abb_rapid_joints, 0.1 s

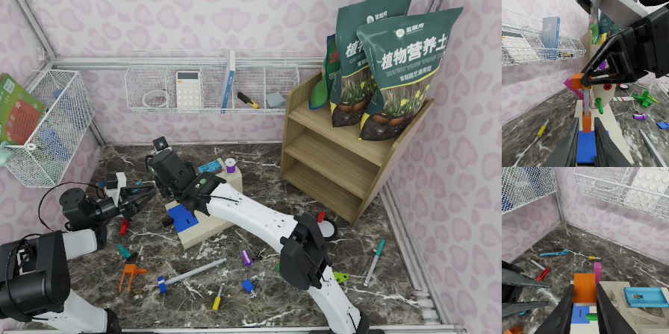R joints 57 126 124 -31 23 13, 393 172 250, 75 42 -51, 50 -86 1, 29. L joints 16 93 35 59 76 0, 358 235 206, 49 -87 1, -87 -49 0, 19. Camera -122 -55 879, 64 0 -77, -1 -100 -1
T_ROB_R: MoveAbsJ [56.8,125.7,123.9,-31.4,23.4,13.2], vmax, fine, tool0;
T_ROB_R: g_MoveTo 29.0;
T_ROB_L: MoveAbsJ [16.0,92.5,34.8,58.8,76.5,-0.4], vmax, fine, tool0;
T_ROB_L: g_MoveTo 18.8;

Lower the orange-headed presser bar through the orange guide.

T_ROB_R: MoveAbsJ [56.5,124.4,120.3,-27.5,22.8,13.7], vmax, fine, tool0;
T_ROB_R: g_MoveTo 0.0;
T_ROB_L: g_MoveTo 19.2;
